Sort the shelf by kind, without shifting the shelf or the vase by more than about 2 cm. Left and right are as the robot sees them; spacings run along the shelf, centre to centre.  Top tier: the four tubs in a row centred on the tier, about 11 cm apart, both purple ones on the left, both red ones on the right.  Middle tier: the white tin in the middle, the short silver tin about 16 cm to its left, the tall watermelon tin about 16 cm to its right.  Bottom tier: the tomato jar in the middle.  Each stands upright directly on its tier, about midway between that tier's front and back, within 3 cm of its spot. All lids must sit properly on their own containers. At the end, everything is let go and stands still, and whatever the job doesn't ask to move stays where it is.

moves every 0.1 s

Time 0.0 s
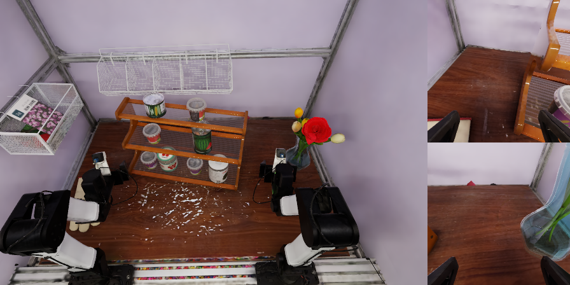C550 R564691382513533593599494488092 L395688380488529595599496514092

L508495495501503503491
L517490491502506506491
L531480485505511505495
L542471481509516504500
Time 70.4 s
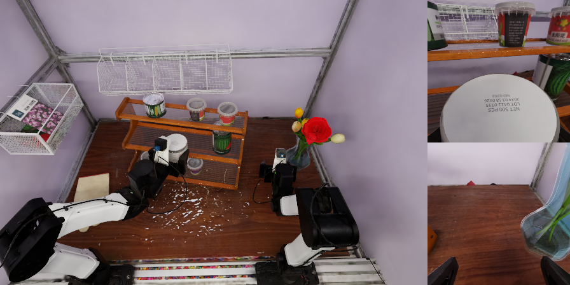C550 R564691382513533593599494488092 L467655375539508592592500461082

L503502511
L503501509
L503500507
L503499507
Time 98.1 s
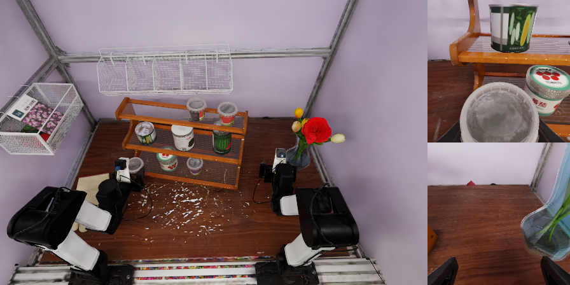C550 R564691382513533593599494488092 L421684375513516598599500486062

L499474490
L500483494495502501500
L502485501492502501500
L504479507491502501500
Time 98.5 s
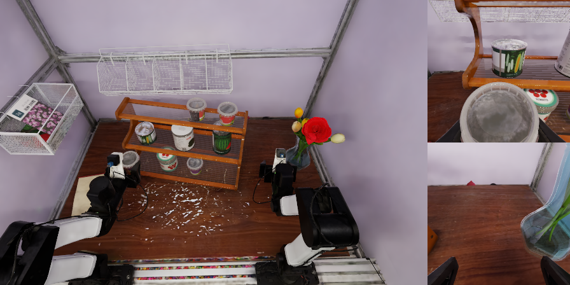C550 R564691382513533593599494488092 L420671373514512598599501486062

L505469510492502501500
L505463510492502501500
L506460510492502501500
L505457510491502501500
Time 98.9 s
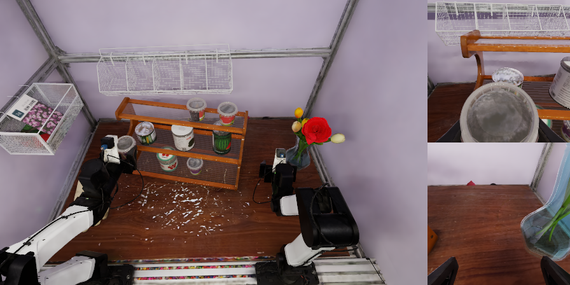C550 R564691382513533593599494488092 L421655377514511598599501486062

L505454511491502501500
L505451511491502501500
L506452515492502501500
L508455519492502501500
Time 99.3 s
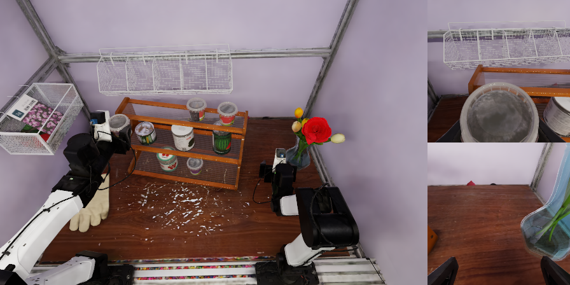C550 R564691382513533593599494488092 L421630381514511598599501486062

L511468528491503501500
L512479534491503501500
L512493539491503501500
L513501543493503501500
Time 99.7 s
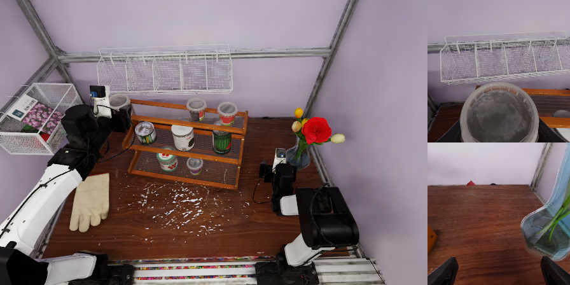C550 R564691382513533593599494488092 L424619392514515598599501485062

L512505536495503500500
L512508537497502500500
L513508539498502500500
L513506542
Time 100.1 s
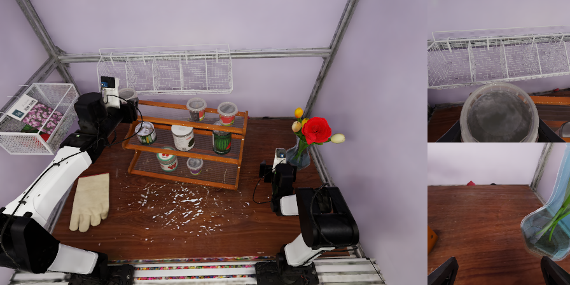C550 R564691382513533593599494488092 L426622403515520597599501484062

L511509539
L509508533
L507502524503502499500
L506497516504502499500
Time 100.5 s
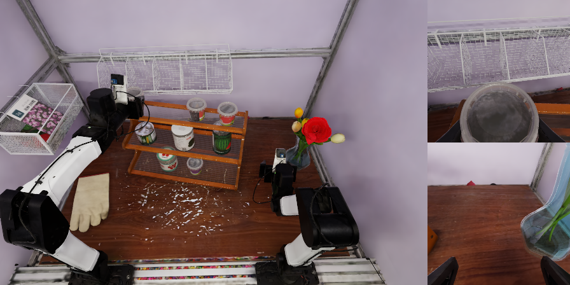C550 R564691382513533593599494488092 L428627411515523596599501484062

L505496510505502499500
L504500508504502499500
L504506507503502499500
L504511507
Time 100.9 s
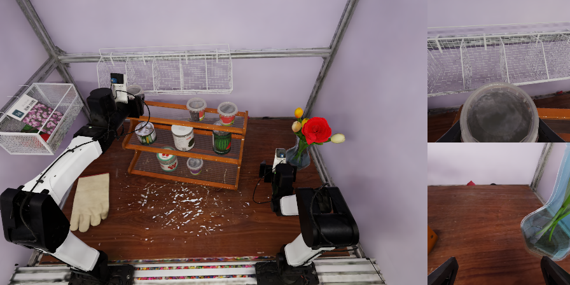C550 R564691382513533593599494488092 L428626412515520597599501484062

L504515506
L504514506
L504514506
L504512506
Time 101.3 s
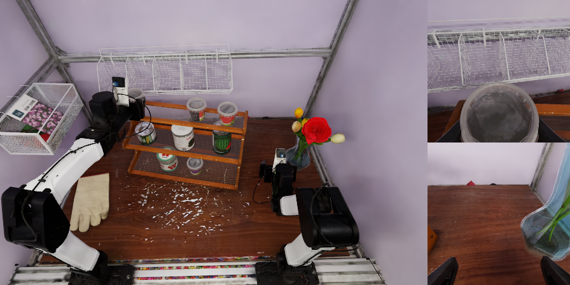C550 R564691382513533593599494488092 L428629412515521597599501484062

L504511506
L504511506
L504510506
L503509506
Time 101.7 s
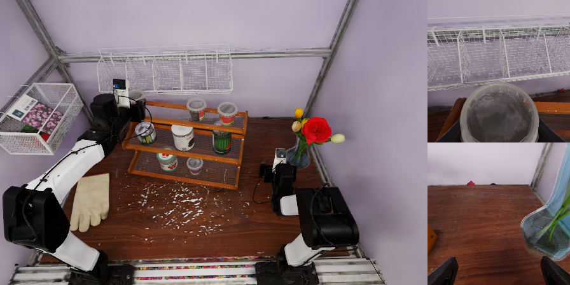C550 R564691382513533593599494488092 L428631412515520597599501484062

L503506506501502499522
L504507506501502499522
L504508505500502499513
L504510505
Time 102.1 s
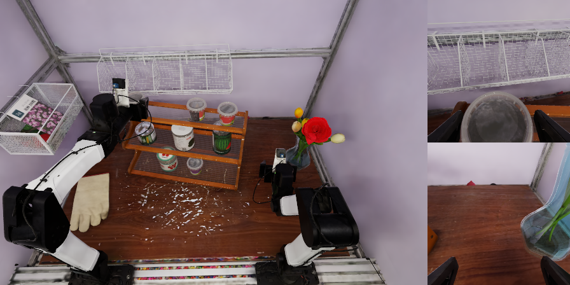C550 R564691382513533593599494488092 L429629412516518597599501483082

L503512505
L502512504
L501509502
L501504501
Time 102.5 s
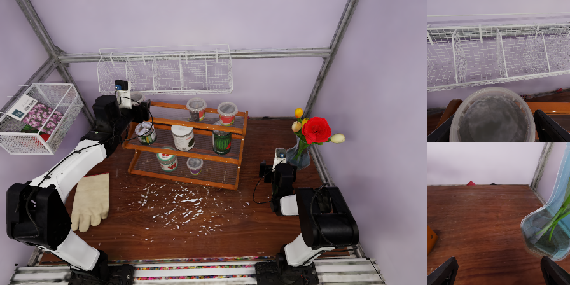C550 R564691382513533593599494488092 L430632413518520596598501482082

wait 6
L499498500
L499498500
L499498500
L500498500
L500498500
L498498490
L496499480
L498501466502500500500
L500498454504500500500
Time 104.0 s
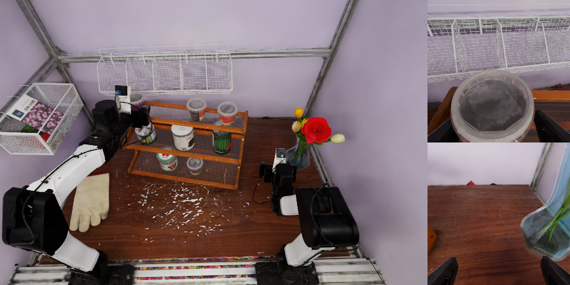C550 R564691382513533593599494488092 L429636408518522596598500482082

L500490464506500500500
L508490467508500499500
L512498469508499499500
L512506470505499499500
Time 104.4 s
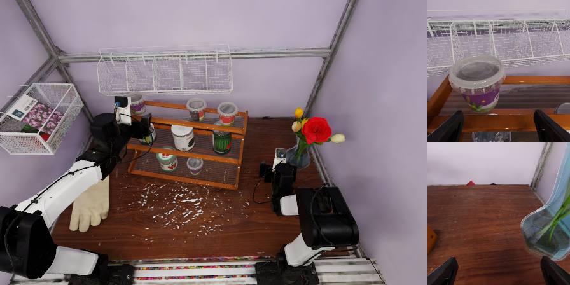C550 R564691382513533593599494488092 L433637397521518596598501479082

L513510473505498499500
L513510477507497498500
L514514478507497499500
L516519480506497499500
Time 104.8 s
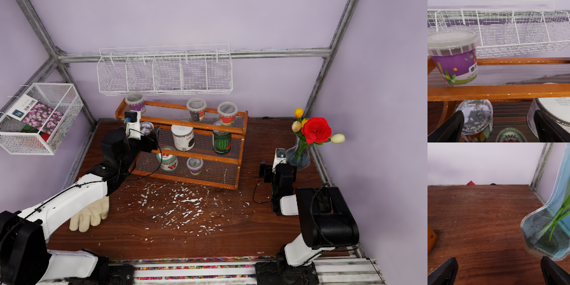C550 R564691382513533593599494488092 L441645390522517596597501477082

L514518483507496498500
L514519484507496498500
L515523485506496498500
L516527486504495498500
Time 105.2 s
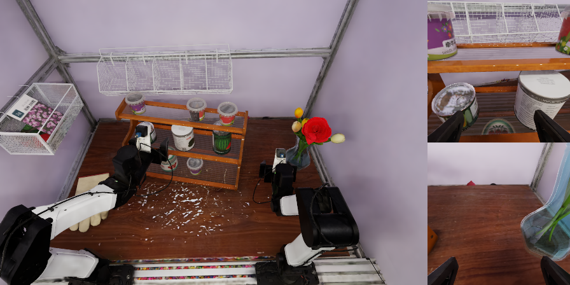C550 R564691382513533593599494488092 L448654384523514596597502477082

L515529486504495498500
L514528486504495498500
L513528487504495498500
L513526487504495498500
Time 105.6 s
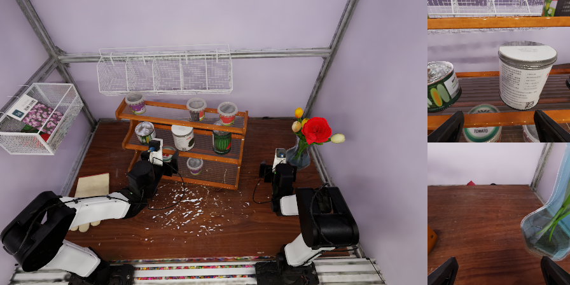C550 R564691382513533593599494488092 L456666380522514597597503477082

L514527487504496497500
L514528486504496497500
L513528487503496497500
L513527487503495497500
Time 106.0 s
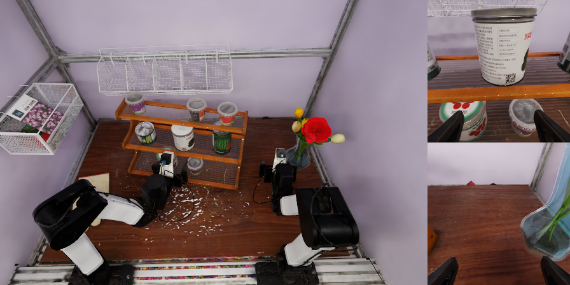C550 R564691382513533593599494488092 L464678376522513597597503477082

L513526487504495497500
L512527487504495497500
L511526488504496497500
L509520491504496497500
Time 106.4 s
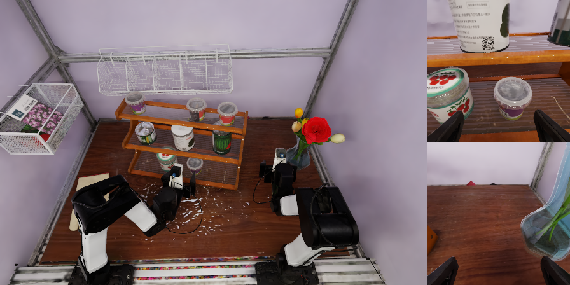C550 R564691382513533593599494488092 L470691371522513597597504478082

L508513493504496496500
L507507495504496496500
L503503497504496496500
L501505497502497498500
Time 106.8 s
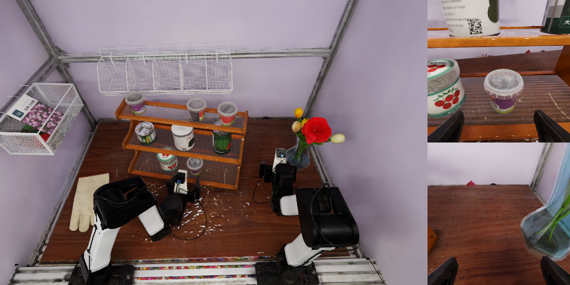C550 R564691382513533593599494488092 L474695369521510597598502479082

L501506497500497499500
L501507497
L502508497
L501511497498498501500
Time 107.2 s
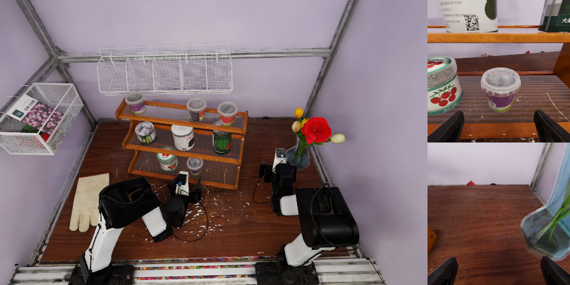C550 R564691382513533593599494488092 L475696369520509598598501480082

L501512496497498501500
L501511496497498501500
L500510497498498502500
L498511498498498503500
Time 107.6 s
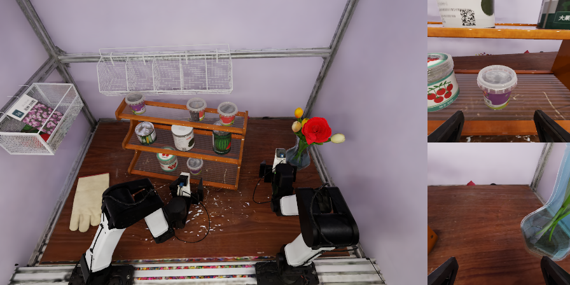C550 R564691382513533593599494488092 L476697368520510598598499480082

L496510498498498503500
L496507499498499503500
L497506499498499502500
L497506498498499502500
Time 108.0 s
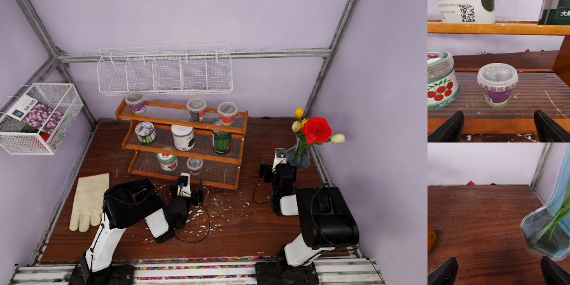C550 R564691382513533593599494488092 L476698368519510598598500481082

L497506498498499503500
L497505499499499503500
L498504499
L498503499
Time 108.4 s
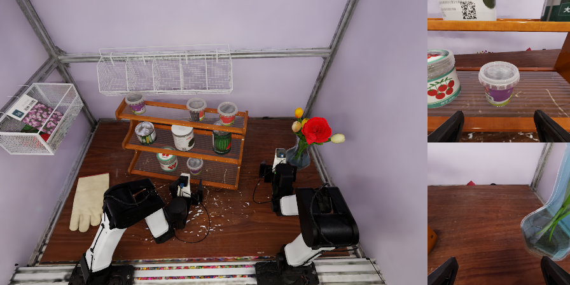C550 R564691382513533593599494488092 L476698368518511598598500481082

L498503499
L499503499
L499502499
hold
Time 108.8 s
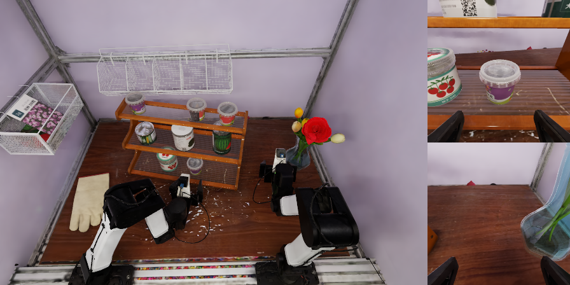C550 R564691382513533593599494488092 L475699368518512598598501482082

hold
hold
hold
L503499513
L506499526501500499500
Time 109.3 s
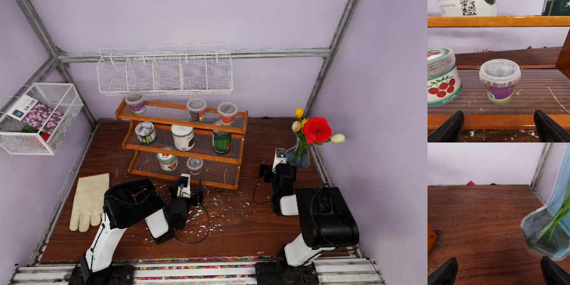C550 R564691382513533593599494488092 L476699369518512598598502482082

L511499539502501499500
L511499546503502499500
L510500536503503500500
L511500530502504500500
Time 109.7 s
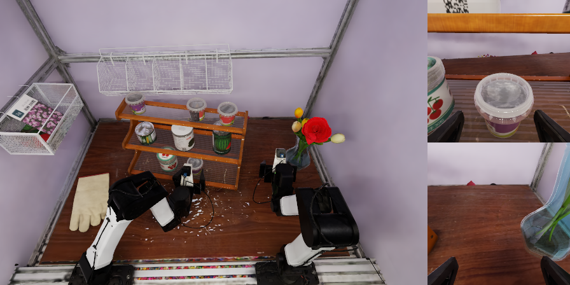C550 R564691382513533593599494488092 L477699380516509598599501484082

L512499526501504500500
L510497522501503500500
L506497515
L504500507
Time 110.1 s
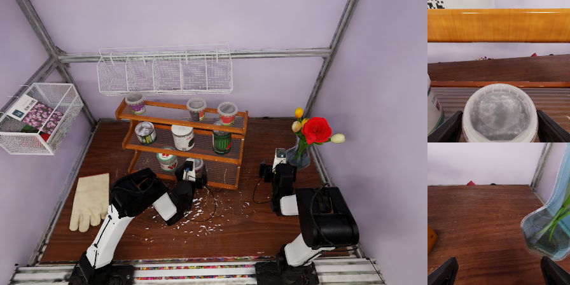C550 R564691382513533593599494488092 L479699386517508598598502483082

L504500504
L503499505
L503498505500502499495
L503497505500502498495
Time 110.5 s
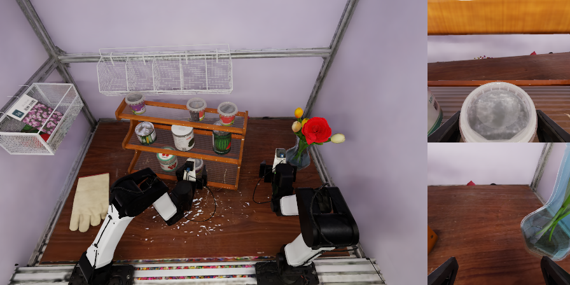C550 R564691382513533593599494488092 L480700387518509598598502482079

L502497504500501498493
L502498503500501499493
L501498501501501499493
L500498501500500499493
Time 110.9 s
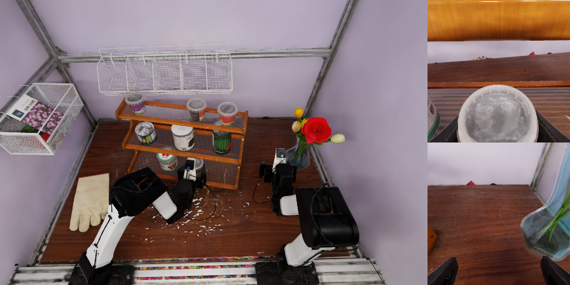C550 R564691382513533593599494488092 L480700387519509598598502481070

L500499500500500499493
L500499500500500499493
L500499500500500499493
L500499500500500499493
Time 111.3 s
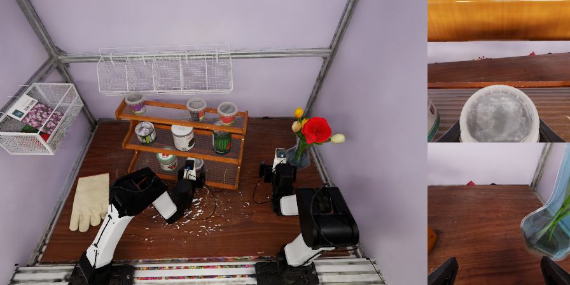C550 R564691382513533593599494488092 L480700388519509598598502481062

L501499499500500499493
L500499500500500499495
L500499500500500499495
L500484500500500499506
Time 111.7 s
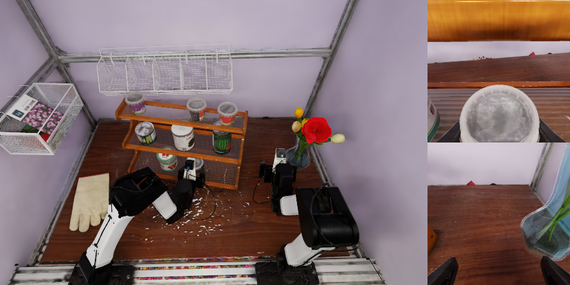C550 R564691382513533593599494488092 L480700388519509598598502481062

L501469499
L500468499
L500469499
L499482498
